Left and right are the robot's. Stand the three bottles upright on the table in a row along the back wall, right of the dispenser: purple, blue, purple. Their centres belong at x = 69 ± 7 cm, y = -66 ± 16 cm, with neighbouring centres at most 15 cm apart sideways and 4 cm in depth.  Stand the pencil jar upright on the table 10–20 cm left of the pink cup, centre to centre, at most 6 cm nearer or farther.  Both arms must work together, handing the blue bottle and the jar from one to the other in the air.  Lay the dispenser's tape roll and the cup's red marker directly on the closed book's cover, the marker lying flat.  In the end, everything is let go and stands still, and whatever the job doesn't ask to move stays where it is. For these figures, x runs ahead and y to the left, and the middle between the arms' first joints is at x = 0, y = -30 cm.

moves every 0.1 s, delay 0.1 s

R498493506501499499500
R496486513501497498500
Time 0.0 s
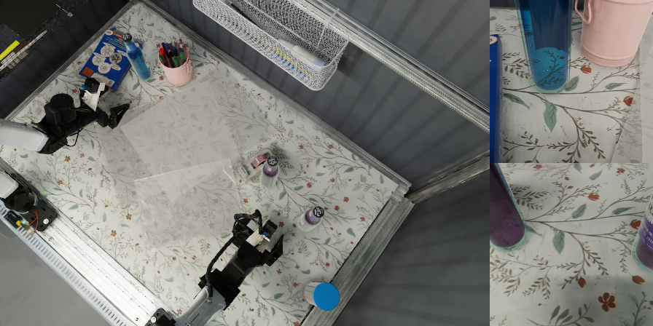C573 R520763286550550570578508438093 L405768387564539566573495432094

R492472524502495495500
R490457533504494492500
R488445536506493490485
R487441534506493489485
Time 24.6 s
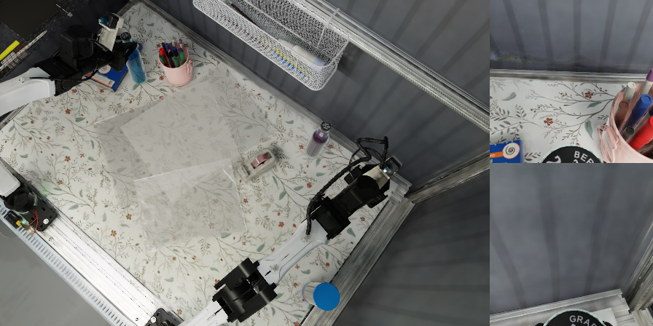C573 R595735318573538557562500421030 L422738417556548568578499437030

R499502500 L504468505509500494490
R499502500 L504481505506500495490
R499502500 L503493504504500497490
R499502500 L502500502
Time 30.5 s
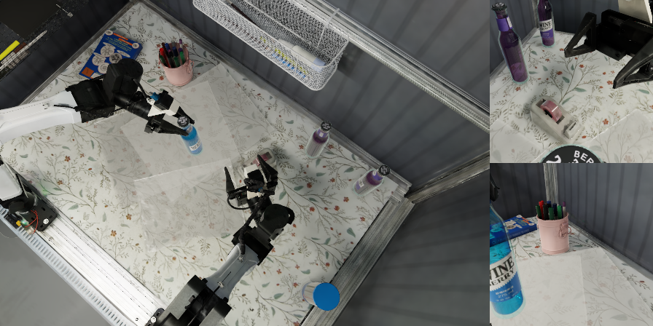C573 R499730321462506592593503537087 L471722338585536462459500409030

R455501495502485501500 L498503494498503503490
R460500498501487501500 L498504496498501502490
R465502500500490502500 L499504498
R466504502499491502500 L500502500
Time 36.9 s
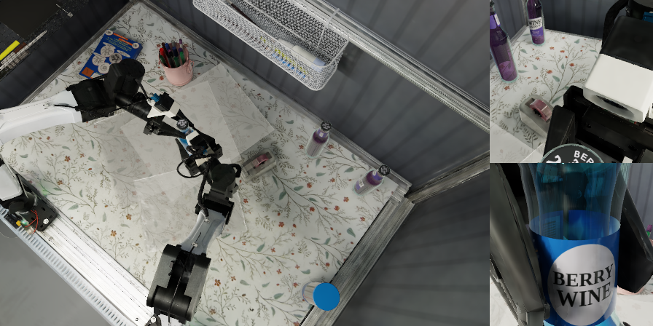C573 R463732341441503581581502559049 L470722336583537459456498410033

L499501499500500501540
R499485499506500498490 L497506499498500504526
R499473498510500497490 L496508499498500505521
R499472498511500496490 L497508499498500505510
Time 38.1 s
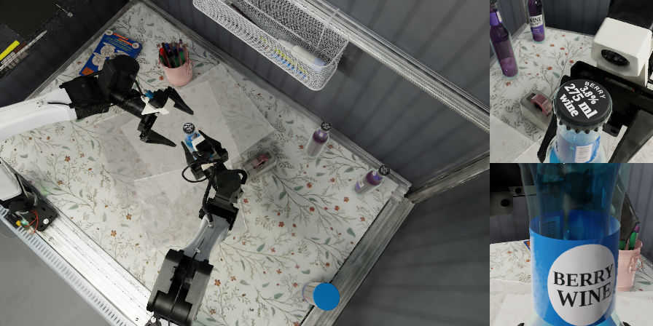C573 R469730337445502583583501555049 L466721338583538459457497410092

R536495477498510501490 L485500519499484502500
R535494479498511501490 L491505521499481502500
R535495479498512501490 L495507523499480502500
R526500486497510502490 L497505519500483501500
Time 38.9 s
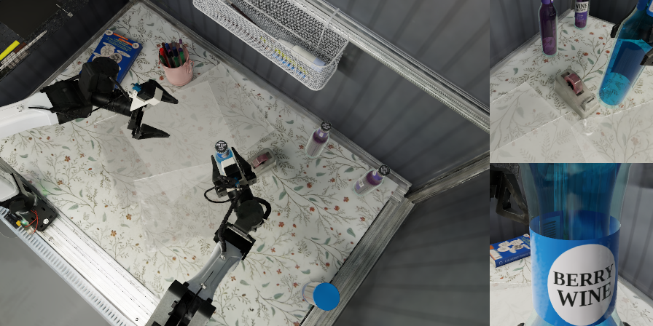C573 R490721323464499593593497536049 L459722346589542482482495402092

R536507491495514505490 L498501518500483500500
R538509492494515506490 L498502518500482500500
R544511491494517506490 L496503519500481500500
R534512493494513506490 L497501515500484499500
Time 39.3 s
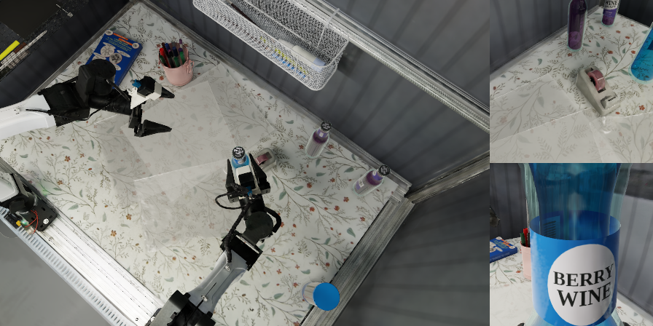C573 R500718319477498597597496523049 L458724351590544495497494400092

R539512495495515506490 L496500518501483499493
R542513497495516506490 L494500521501482499493
R548512498495518506490 L493501523501480500495
R552513502496519505490 L491502527500479500492
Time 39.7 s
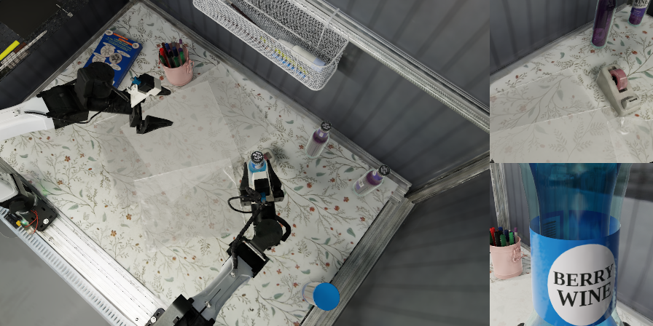C573 R511718317490499600600497510049 L457725356588546507511494401086

R558514505497520505490 L489502529500478500492
R560516509497521504490 L487503530500478500495
R561523513497520505490 L485503532500478500489
R560527515497520506490 L483503533500478500489
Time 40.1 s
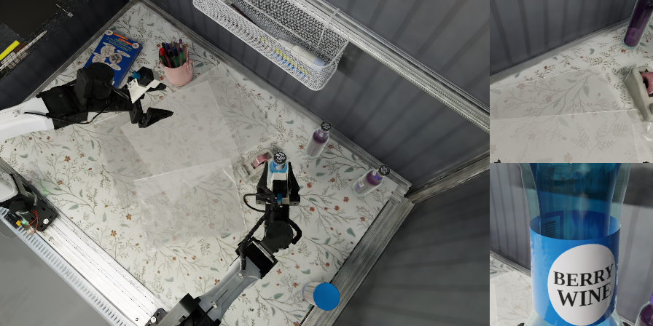C573 R524717317508498600600497492049 L455726362585549521527495404076

R560527516497520505490 L482503535501478500494
R546523512498516504490 L484503530501482500500
R545521512498516504490 L482504532500481500487
R547522514498517503490 L481505533500480500487
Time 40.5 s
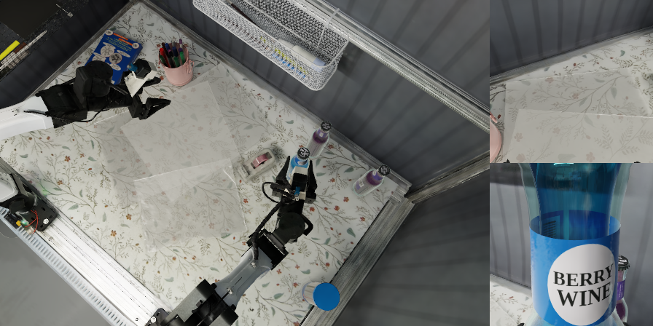C573 R538722320524500597597499476049 L452727369580550533540496409066

R554523518499518503490 L479506538500479501493
R544523514498515503490 L483506531500482501500
R544526513498515504490 L482508533499482501486
R545526513498516504490 L483508535499481501486
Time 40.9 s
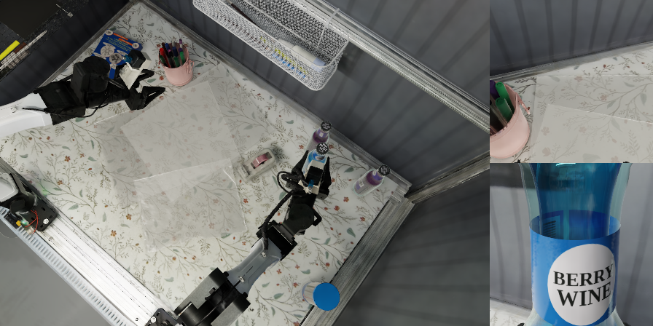C573 R549724324537500593593499463049 L447727377574550544553497415054

R552525517499518503490 L480509540499479502492
R542524512499515503490 L484509534499482501500
R541528512498515503490 L483511534499482502487
R542530513498515504490 L482512536499481502487
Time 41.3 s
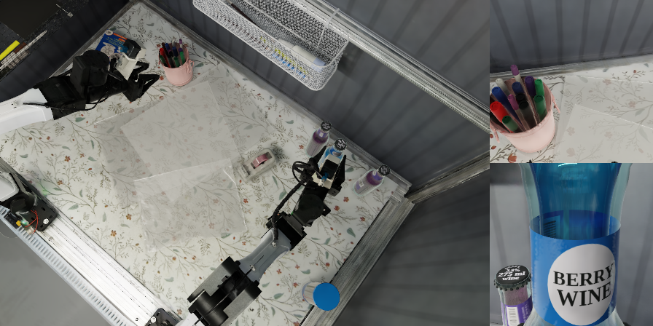C573 R561727327550499587587499450049 L442728385567551554564497423041

R547530517499516503490 L479512541499479502492
R538536513499514503490 L484519545497479504493
R527541509498511503490 L490524544495482505494
R517541507498508503490 L496527541494485505500
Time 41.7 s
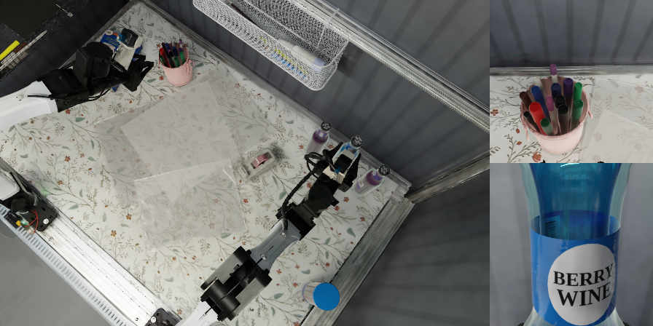C573 R573732330560500580580500440049 L439730396557553562574498433027

R511532507499505502490 L495526529495488504500
R508526507500503501490 L496524522495490504500
R505521507 L498521519496492504500
R505519506502502499490 L500518520497493503500
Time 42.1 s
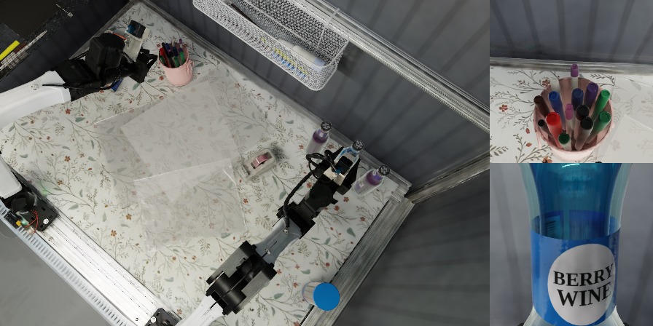C573 R575741331564505577577500436049 L439735403551559563579498439025

R505518506503501498490 L498519517497493503500
R504517506503501498490 L495517513497494502500
R504516506503501498490 L494514510498494502500
R503515505503501498490 L494510509499494501500
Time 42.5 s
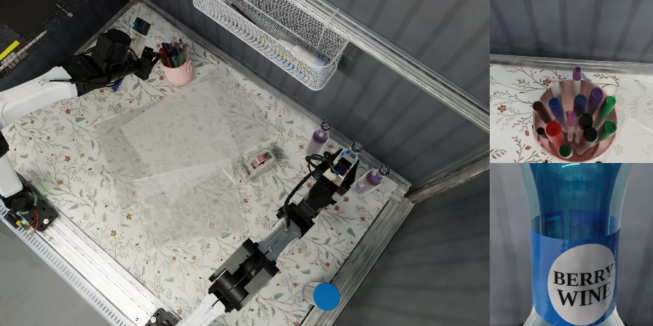C573 R575745331564505577577500436049 L440738406549561562580498440025

R503515505503501498490 L495509509500495501500
R503516505 L495509509500495501500
R503517505 L495509509500495501500
R503516505 L496508509500495501500
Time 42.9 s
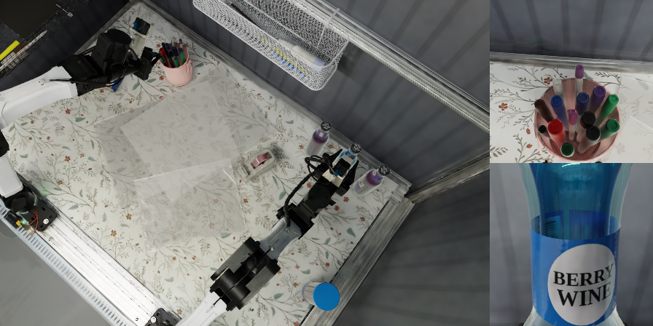C573 R576747331564504577577500436049 L440738406548562562580498441025

R502513505 L497506507500496500500
R503510504 L499501504
R502509505 L500497502
R502509505 L501497501
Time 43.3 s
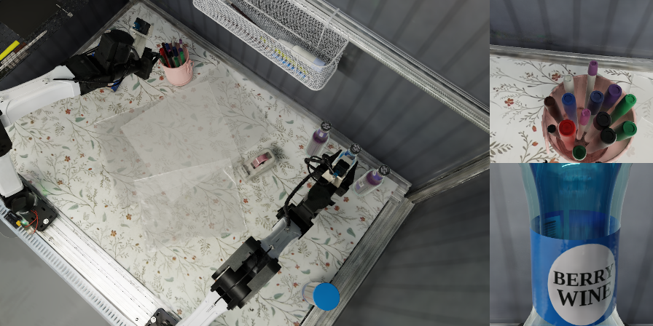C573 R576748331564504577577500436049 L439741408544563564583498444025

R502510505 L501497500
R502509504 L501497500
R501506503 L501497500
R501504501 L501498500
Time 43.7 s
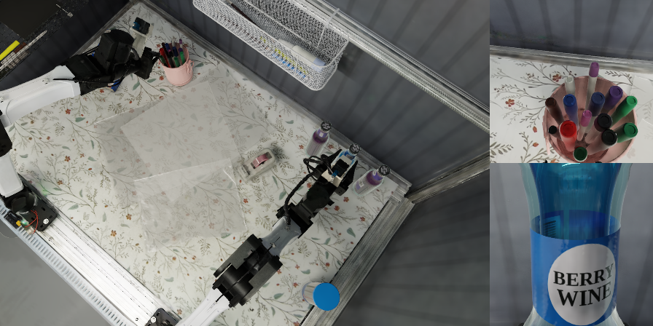C573 R576749332564501576576500436049 L439741408544563564583498444025

R501504500
R501504500
R501504500
R500504500
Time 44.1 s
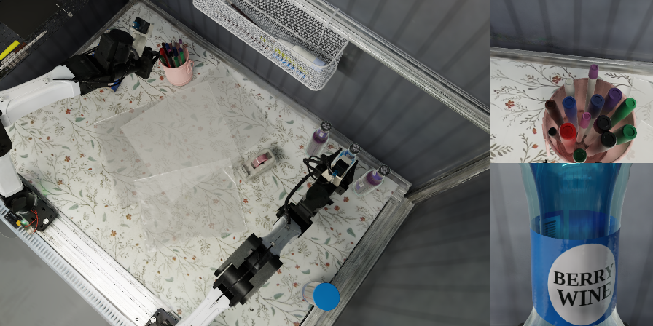C573 R576749332565501576576500435049 L439740408545562564583498444025

R500504499
R500504499
R500504499
R500504499
R500504499
R500504500
R500504499
R500504499
R500503500
R500503499
R500504500
R500503500
R500503499499500501528 L502503503
R500504500499500501528 L504506507499500501500
R500504500499500501525 L506509510498500502500
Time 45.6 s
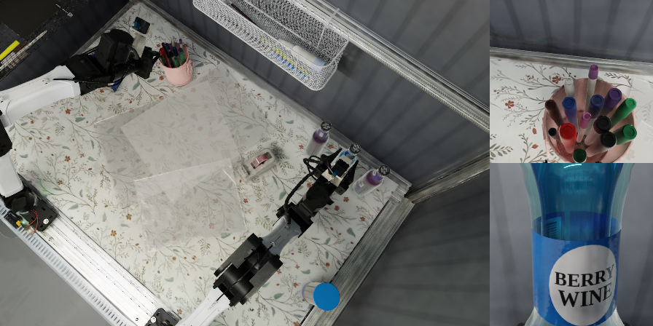C573 R576748332565499576576500435062 L439740408545562564583498444025

R500511500497500503500 L507513513497500502500
R492511490495500505500 L505520511495500504500
R484506481495500505500 L503525509494500505500
R476500471495500505500 L502524507494500505500
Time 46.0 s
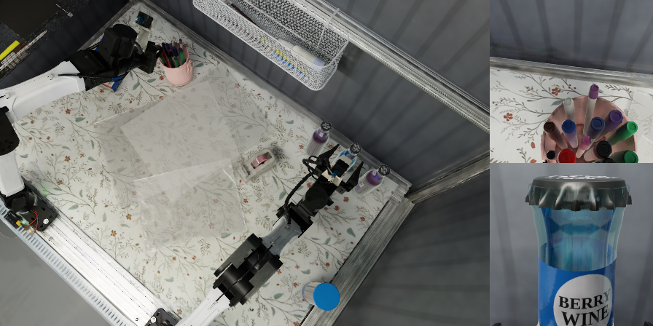C573 R575748331565498576576500435075 L442740413545561565583498445025

R473485468 L502522505495500504500
R474476470500501500500 L501520505495500504500
R476479466501503500500 L501519505496500504500
R477488462499505501500 L501518505496500504500
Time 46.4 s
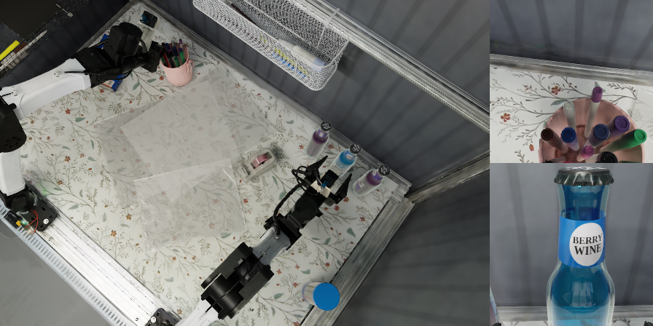C573 R567745323565503576576501435075 L443743415544563564583498445025

R476496459498507503500 L501520505495500504500
R484499469498506503500 L500519503495500504500
R485498468498507503500 L499517501496500503500
R483499465498508504500 L498516499496500503500
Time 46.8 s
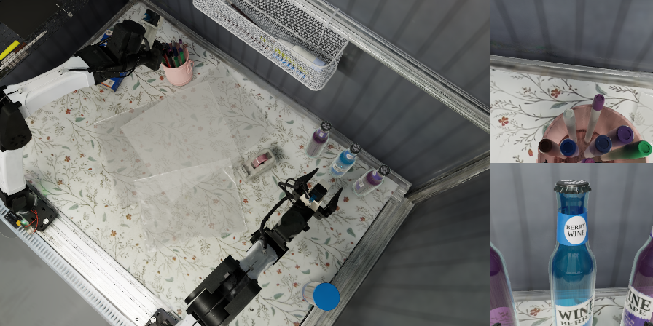C573 R559742313568505573573501432075 L444744416543564564584498445025

R478502457497509505500 L498515499496500503500
R483500466498508504500 L498515499496500503500
R484499466499508504500 L498514499497500503500
R482503464498508505500 L498513500497500503500
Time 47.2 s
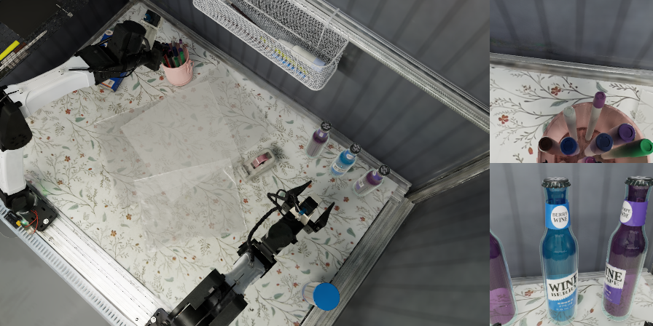C573 R553740303572507569569501427075 L444745416543565563584498445025

R477507457497509507500 L498509500
R483505466497508506500 L499504500
R483507466497508506500 L500499500500500500495
R481513463495509508500 L501497500501500499495
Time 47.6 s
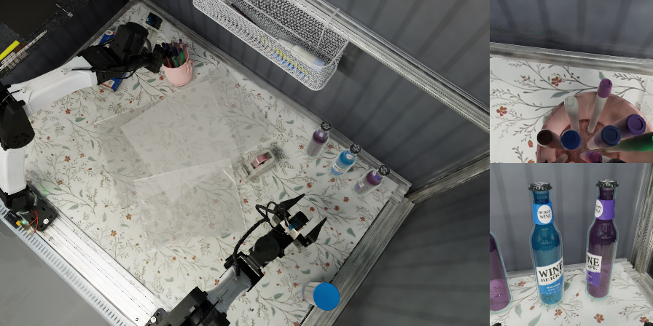C573 R548737293577508564564502423075 L443748416541568561584499445025

R475519456494509510500 L501497500501500499494
R481516465495508509500 L501498500500500499494
R482515466495508509500 L500498500500500499494
R482519463493508510500 L500498500500500499494
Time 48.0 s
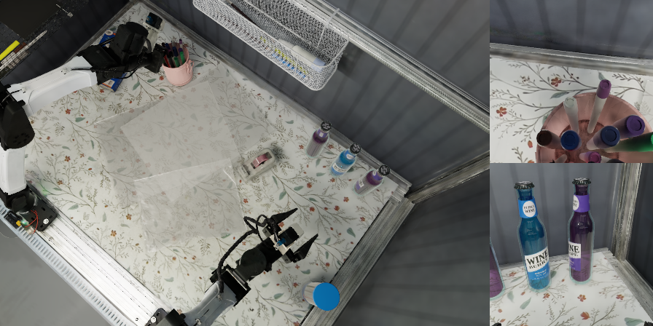C573 R542735282581510558558503418075 L443748416541568561583499445016

R477523455492509511500 L500498500501500500495
R482522463493508510500 L500498501501500500495
R484523462493508511500 L500498501501500500495
R484527460492508513500 L500498501501500500495
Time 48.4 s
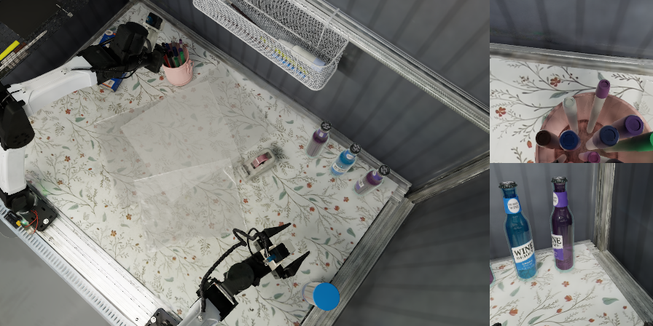C573 R536733272584512552552504415075 L443748416542568561583498445013

R481528452491509514500 L500498501501500500507
R484527462492508512500
R488530461490508514508 L500498500
R491536458489508516508
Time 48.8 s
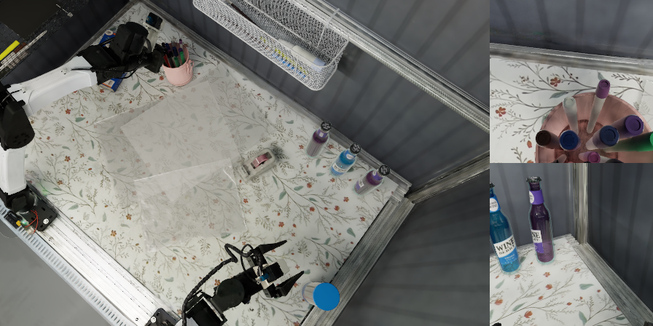C573 R532730261588515546545505411077 L443748416542568561583498445013

R490535450488508517505
R489532463491505515500
R493535467490503517508 L500497500
R499537467489502519508 L500496500
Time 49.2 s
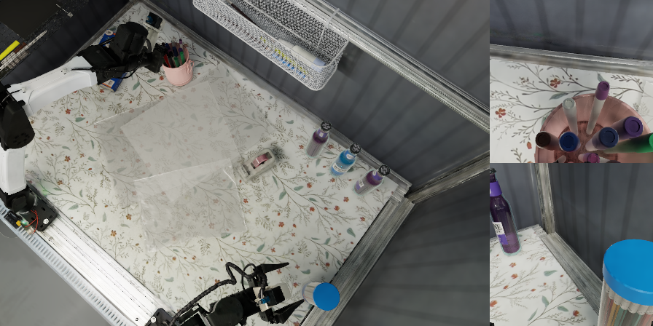C573 R533730246591522534534503406085 L443748416542567561583498445013

R503531462490503519505 L501494500
R510519475492501515500 L501490500
R515514492495497511500 L502485499
R510516502496495509500 L501483499
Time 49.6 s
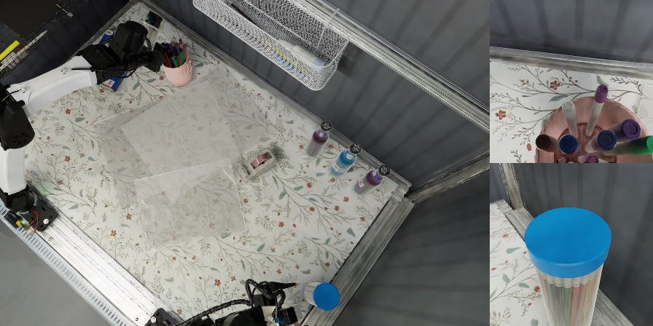C573 R537734234591534524525501403091 L444746416542567562583498445013

R503517505497495508500 L499483497
R497511503498496505500 L498484496498500502500
R496506503499497503500 L498484496497500503500
R496506502499497503500 L497483495497500503500
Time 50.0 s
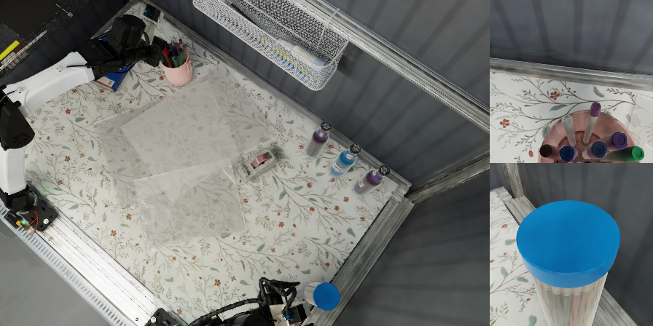C573 R540737235588540526528500404091 L445740417543565562583498445013

R497506502499498503500 L497484495497500503500
R497506501499498503500 L496490494497500503500
R498505500 L496491494496500504500
R498503500 L496489494497500503500
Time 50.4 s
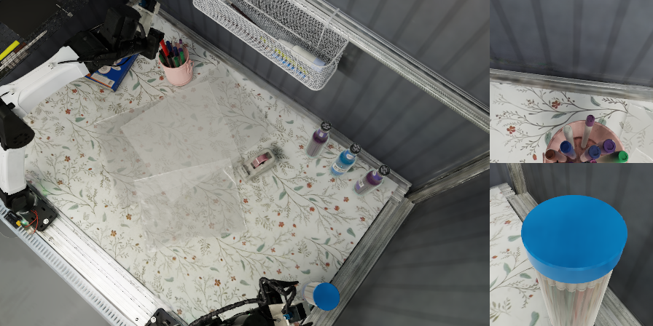C573 R539738236587541527530500405091 L444731417544564563583497445013

L496486495498500502500
L496488494498500502500
L495486493
L495483493499500501500
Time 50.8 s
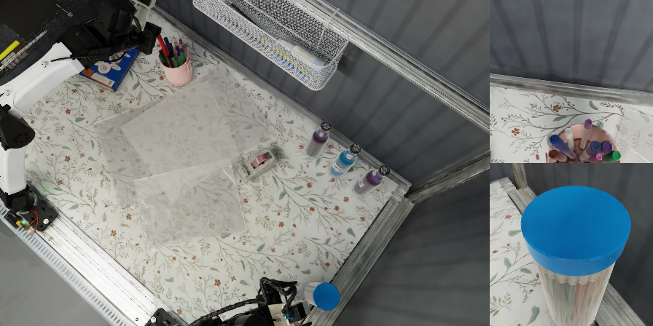C573 R539739236586543528530500405091 L444723416545563564583497445013

L496485493
L495494493498500502500
L496496494
L497496495499500501500
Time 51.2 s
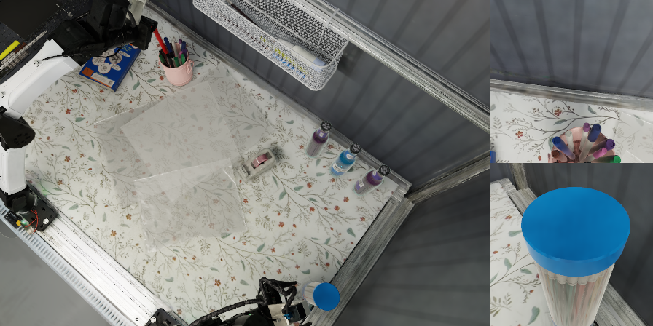C573 R539739235586543528530500405091 L443717416545561565583497445013

L497494495
L497490494500500500500
L497488494
L496488494501500499500
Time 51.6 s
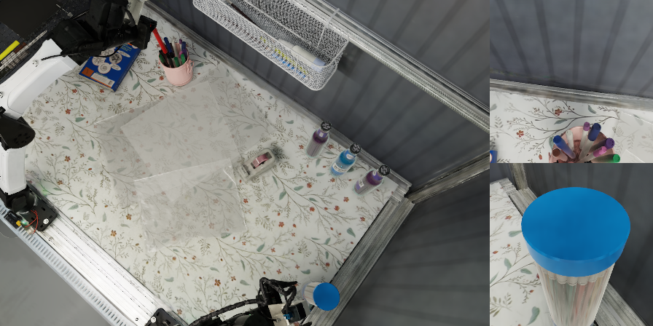C573 R539739235586543528530500405091 L443716415545562564583497445013

L496485494
L496485494
L496485494
L496486494
L496486494
L496486494
L496487494
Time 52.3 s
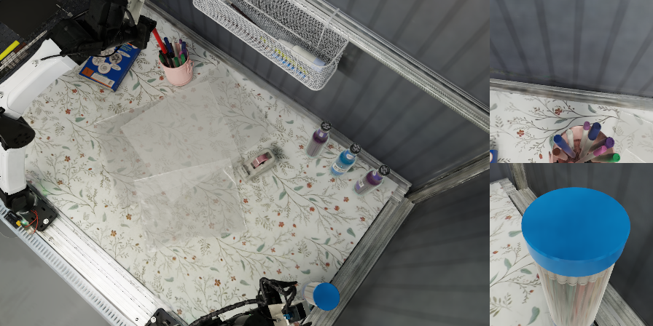C573 R539739235586543528530500405091 L443716415545562564583497445013

L497488495
L498492497
hold
L500504501
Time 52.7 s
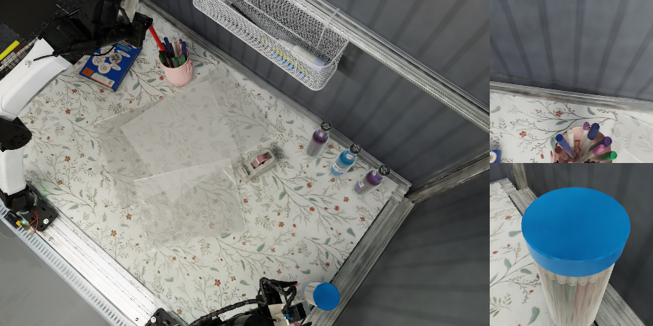C573 R539739235586543528530500405091 L441711414546560565583496445013

L501506501
L501505501
L501505501
L501505501
L501505501
L501505501
L501505501
L501505501
L501504501
L501504501
L501504501
L501504501
L501504501
L501504501
L501504501
L501504501
R511501503 L492503499500502503490
R521501506 L483501497501504505490
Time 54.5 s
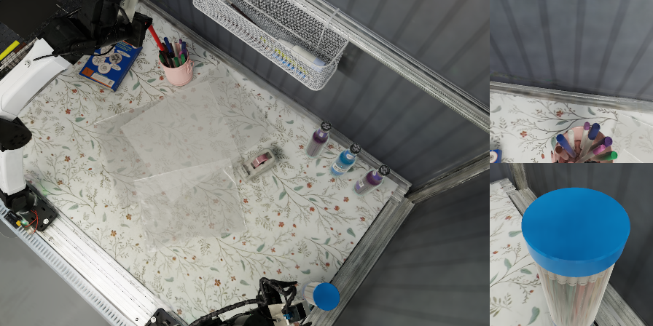C573 R539738236586542528530500405091 L441712414546560565583497445013

R533502510 L480502495502509510490
R538502511 L477490495505513512490
R537500511500500499496 L481477495508516513490
R533499509 L484478492508518515490
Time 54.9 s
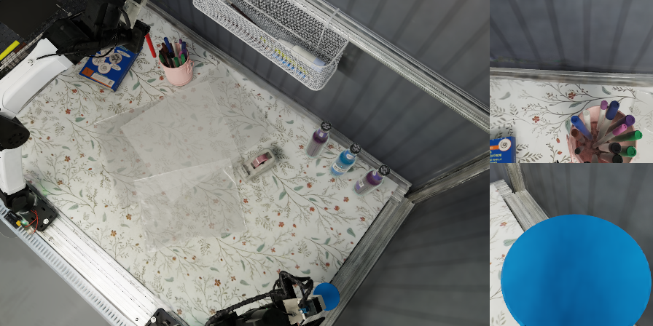C573 R548740239585544527530500405090 L437720415541567562580507440013

R521498506 L488484490507520517490
R510500502 L490487491507521518490
R503502500 L491492493506520519490
R501504500 L491498494505520520490
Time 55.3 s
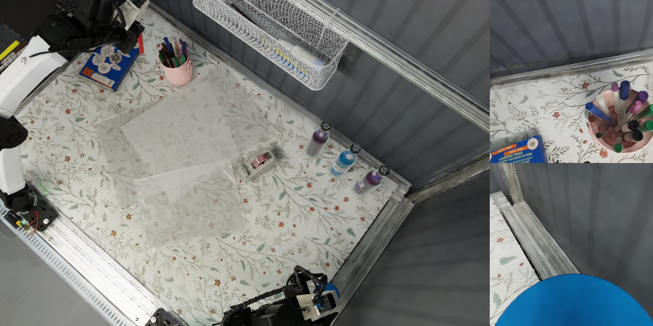C573 R555738241586542527530500405088 L434718413539571559566523429013

R501505500 L492507495504520521490
R501506499 L491517496503520523490
R501506500499500501460 L489521496502520523490
R500505500499500501460 L487519497503519523490
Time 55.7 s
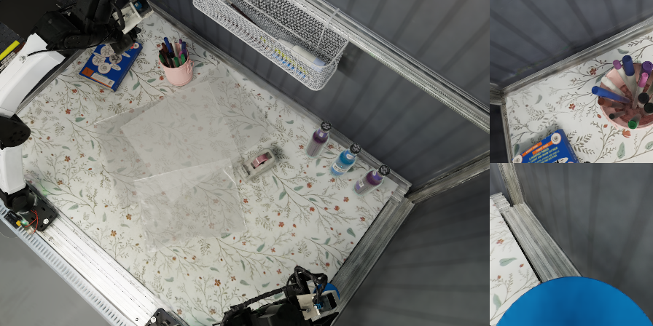C573 R555739241587542527530500405078 L432720412535575556546538420013

R500503500499500501460 L485519497504519522490
R499503500499500501460 L483522496503519523490
R499503500499500501460 L480523495504519523490
R499503500499500501460 L479513497506518521490
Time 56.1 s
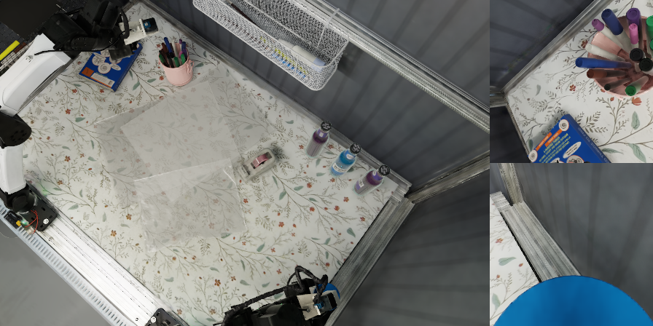C573 R555739241586542527530500405059 L428729410527582550520546414013

R499495500 L477510497507518519490
R499488500 L477501498509519517490
R499477500 L476498498510519516490
R499466500 L477497499511519516490
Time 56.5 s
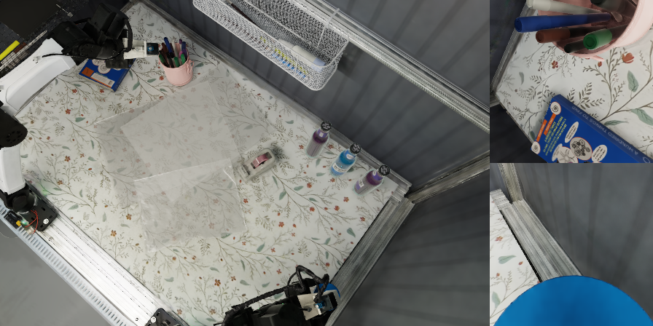C573 R555739241585544527530500405059 L421742408516587546493548412013

R499461500 L477500500511519516490
R500455500502500495490 L476504500510519517490
R501459500503500492490 L475506501510519517490
R501466500503500492490 L475506501510519517490
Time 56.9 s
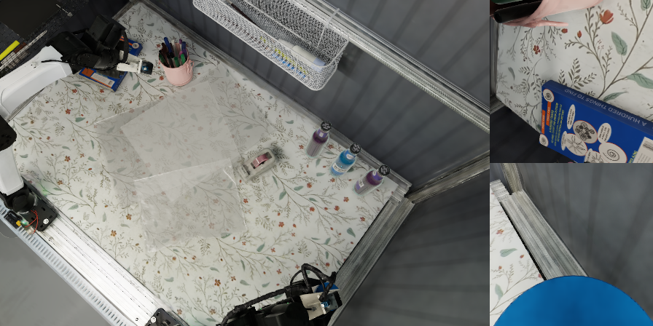C573 R555735241583550526531499405059 L414749406507588548467547418013

R501471501503500492490 L475506501510519516490
R502472501503500492490 L475506501510519516490
R503470501504500491490 L475507502510519517490
R503469501504500491490 L476507503510519517490
